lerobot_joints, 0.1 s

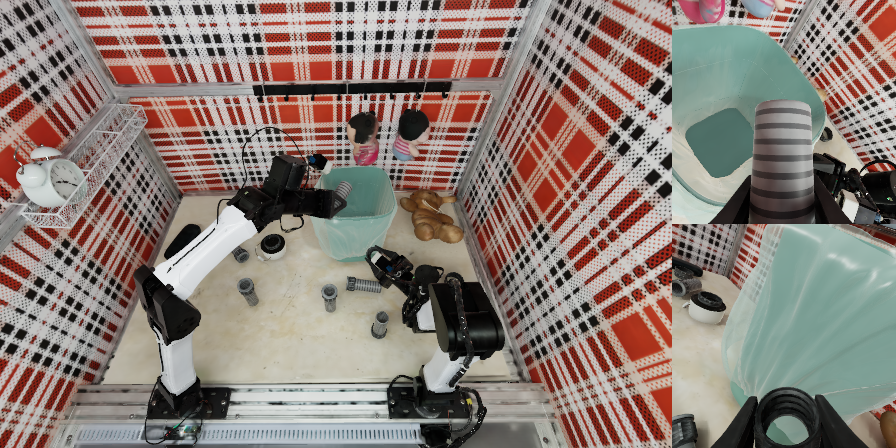R joints 2 96 17 77 -39 -31, 358 -186 144, 75 66 -3, 58 -65 49, 44. L joints -39 112 119 -40 16 -21, 405 -80 316, 45 -71 -54, -57 -69 44, 35. Camera -129 -86 890, 63 1 -78, 0 -100 -2
{"right_j1.pos": 2.0, "right_j2.pos": 95.6, "right_j3.pos": 17.4, "right_j4.pos": 76.6, "right_j5.pos": -39.2, "right_j6.pos": -30.7, "right_grip.pos": 46, "left_j1.pos": -39.3, "left_j2.pos": 112.4, "left_j3.pos": 118.9, "left_j4.pos": -40.1, "left_j5.pos": 15.7, "left_j6.pos": -21.1, "left_grip.pos": 37}

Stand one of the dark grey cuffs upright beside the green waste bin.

{"right_j1.pos": -3.6, "right_j2.pos": 99.9, "right_j3.pos": 15.9, "right_j4.pos": 78.5, "right_j5.pos": -42.4, "right_j6.pos": -24.7, "right_grip.pos": 0, "left_j1.pos": -38.3, "left_j2.pos": 120.8, "left_j3.pos": 124.9, "left_j4.pos": -28.9, "left_j5.pos": 16.6, "left_j6.pos": -17.5, "left_grip.pos": 0}
